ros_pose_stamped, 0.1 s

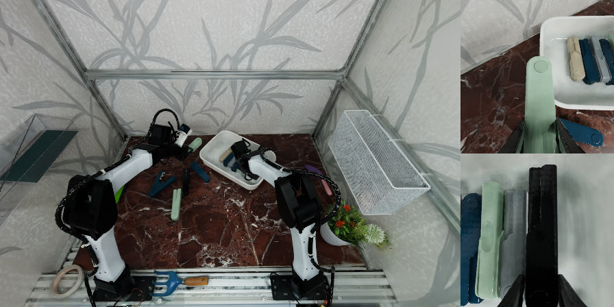R 460 -173 54, 45 -24 -86, -58 -81 -8, 32. L 518 133 146, 62 -42 -66, -56 -83 1, 30. Camera -47 -60 795, 64 0 -77, -1 -100 0
right_pose: {position: {x: 0.4600, y: -0.1727, z: 0.0535}, orientation: {x: 0.914, y: -0.306, z: 0.264, w: 0.045}}
right_gripper: {position: 0.0315}
left_pose: {position: {x: 0.5180, y: 0.1329, z: 0.1463}, orientation: {x: 0.873, y: -0.263, z: 0.392, w: 0.123}}
left_gripper: {position: 0.0297}

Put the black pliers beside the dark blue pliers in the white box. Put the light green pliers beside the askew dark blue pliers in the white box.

right_pose: {position: {x: 0.4560, y: -0.1683, z: 0.0459}, orientation: {x: 0.919, y: -0.301, z: 0.251, w: 0.045}}
right_gripper: {position: 0.0249}
left_pose: {position: {x: 0.5180, y: 0.1331, z: 0.1464}, orientation: {x: 0.873, y: -0.262, z: 0.392, w: 0.123}}
left_gripper: {position: 0.0228}
